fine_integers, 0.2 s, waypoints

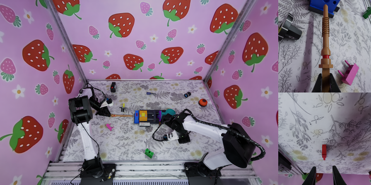R 167 -221 69, 2 -37 -93, 100 7 -1, 28. L 353 287 49, -28 -70 -65, -93 2 37, 12. Camera -123 66 883, 64 0 -77, -1 -100 0
16661,-22130,6869,19344,20874,-3812,2758,35331,28679,4889,17371,-15178,3529,1194

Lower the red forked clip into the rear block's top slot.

16661,-22130,6869,19344,20874,-3812,2696,35158,28668,5109,17341,-15083,3466,0
